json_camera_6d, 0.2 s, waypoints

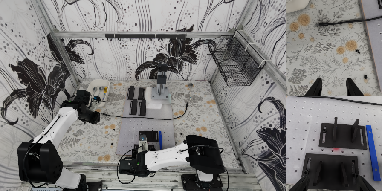R 6 299 790, 4 -10 99, 100 -4 -4, 68. L -280 138 840, 11 36 93, 95 23 -21, 38. Camera 869, -2 -65 -76
{"right": {"position": [0.006, 0.299, 0.790], "rotation": [-0.042, -0.994, -0.101, 0.998, -0.037, -0.043], "gripper": 0.068}, "left": {"position": [-0.280, 0.138, 0.840], "rotation": [0.286, -0.903, 0.319, 0.951, 0.229, -0.206], "gripper": 0.038}}

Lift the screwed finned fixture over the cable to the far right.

{"right": {"position": [0.003, 0.289, 0.785], "rotation": [0.013, -0.987, -0.162, 0.999, 0.018, -0.031], "gripper": 0.069}, "left": {"position": [-0.280, 0.138, 0.840], "rotation": [0.286, -0.904, 0.319, 0.952, 0.228, -0.206], "gripper": 0.038}}
